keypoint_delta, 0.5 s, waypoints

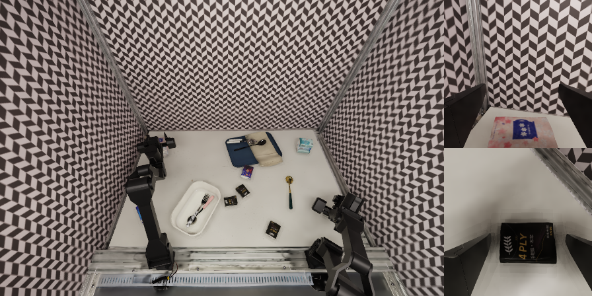R 499 845 297, 33 82 46, 82 0 -58, 82. L -360 718 671, -22 -7 97, 98 0 22, 78. Camera 878, -1 78 63, 100 1 0

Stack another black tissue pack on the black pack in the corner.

R500469500504501496495501503 L500500500504500501496499499
